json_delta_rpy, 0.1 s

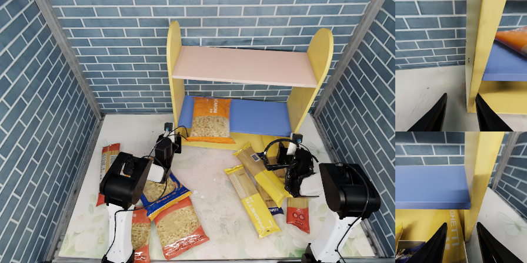R 465 -332 89, 97 -12 -23, -12 -99 1, 49. L 535 167 90, 97 -11 -21, -12 -99 -1, 49. Camera -114 59 882, 64 0 -77, -1 -100 -1

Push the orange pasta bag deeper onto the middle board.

{"right": {"position": {"x": -6.2, "y": 1.3, "z": 2.1}, "rotation": {"roll": 0.0, "pitch": 0.1, "yaw": 0.3}, "grip": 0.54}, "left": {"position": {"x": -6.2, "y": 1.6, "z": 2.1}, "rotation": {"roll": 0.1, "pitch": 0.2, "yaw": 0.2}, "grip": 0.54}}
